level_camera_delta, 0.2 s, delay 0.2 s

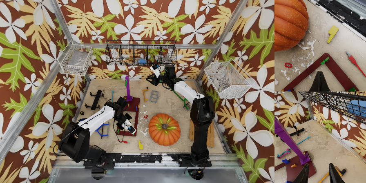R 90 636 644, -80 38 46, 54 14 83, 35. L -42 762 298, 53 83 -20, -68 27 -68, 0. Camera 881, 0 78 63, 100 0 0

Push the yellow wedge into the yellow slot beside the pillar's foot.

R500500500500500500501 L509520460511513521500
